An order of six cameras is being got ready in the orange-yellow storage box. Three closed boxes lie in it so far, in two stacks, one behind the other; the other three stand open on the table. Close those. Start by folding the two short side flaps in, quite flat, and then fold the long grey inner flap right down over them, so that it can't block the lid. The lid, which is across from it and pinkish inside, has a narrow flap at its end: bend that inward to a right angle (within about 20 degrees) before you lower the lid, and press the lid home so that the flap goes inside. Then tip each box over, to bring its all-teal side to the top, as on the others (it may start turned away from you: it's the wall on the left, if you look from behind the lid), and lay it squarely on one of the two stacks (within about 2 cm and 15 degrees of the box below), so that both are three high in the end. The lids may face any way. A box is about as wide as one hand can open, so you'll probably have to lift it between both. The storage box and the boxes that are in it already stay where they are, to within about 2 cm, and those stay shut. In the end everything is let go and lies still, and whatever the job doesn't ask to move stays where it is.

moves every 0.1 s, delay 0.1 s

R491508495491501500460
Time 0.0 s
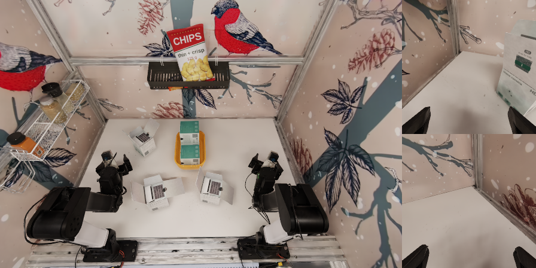C550 R581688370539517590591508459088 L397689368465520592593499536088

R482515490483501501460
R472511489479500502460
R470506490478501503460
R468508488475501503460
R467513484472501502480
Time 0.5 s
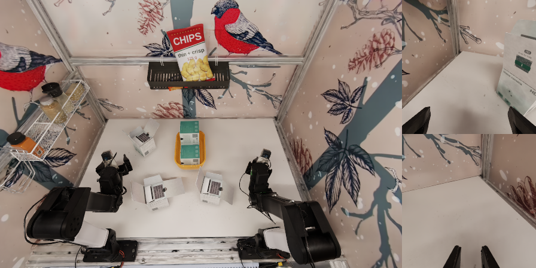C550 R572688369536529589592504462020 L397689368465520592593499536088

R466515481471501503500
R466513480471501503500
R477511481477502502500
R476509482478502502500
R473511481477501503500
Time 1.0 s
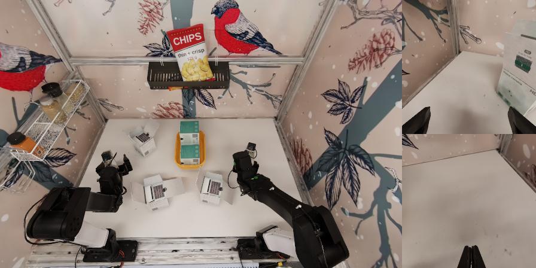C550 R554687367528556578595498468000 L397689368465520592593499536088

R474506485481501503500
R471502486481500504500
R468503485480499504500
R471503487482499504500
R469502485482499505500
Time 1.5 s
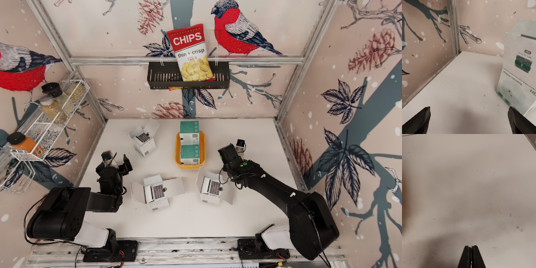C550 R543688364523572565595496471000 L397689368465520592593499536088

R472503484481499504500
R470501485482498504500
R481502487486499503500
R486502488489500502500
R487501491491500502500
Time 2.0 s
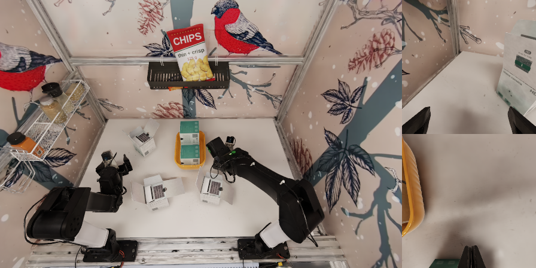C550 R530688362516585551597497475000 L397689368465520592593499536088

R484498496493499502500
R484498497494499502500
R488498497495499501500
R489498496495500501500
R490498496495500500500
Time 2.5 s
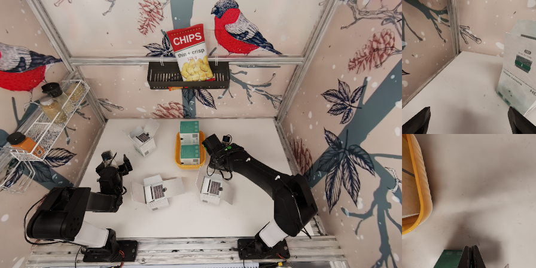C550 R525687362512588545597498477000 L397689368465520592593499536088

R489498497496500501500
R490498497496500500500
R493499497497500500500
R496499497
R498499497
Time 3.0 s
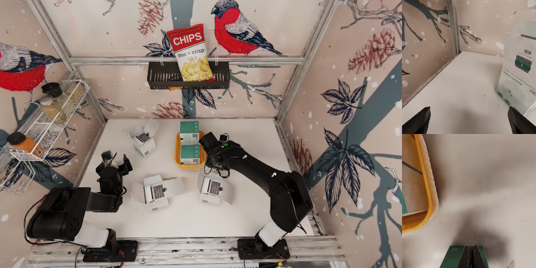C550 R522687362511590542597499477000 L397689368465520592593499536088

R499499497
R498499497
R498499498
R499499498
hold
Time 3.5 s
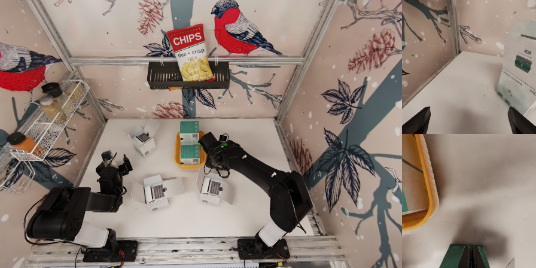C550 R522687361511590542597499477000 L397689368465520592593499536088

hold
hold
hold
hold
R502499494500501499500
R504499487500502498500
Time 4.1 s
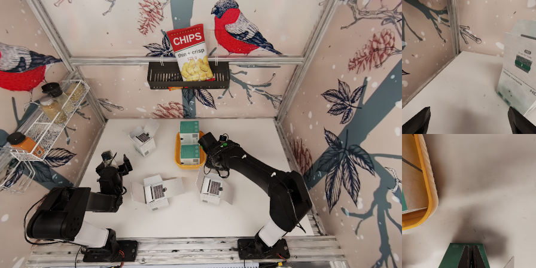C550 R522687361511591541597498477000 L397689368465520592593499536088

R500497473
R498496462
R498495454
R502494465502502499500
R503501474502504500500
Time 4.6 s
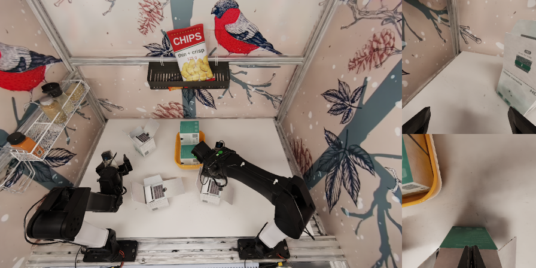C550 R517686350511591540598498479000 L397689368465520592593499536088

R502509479503504501500
R505521479501503499500
R508527481501503498500
R508498478503503497500
R506468471505502497500
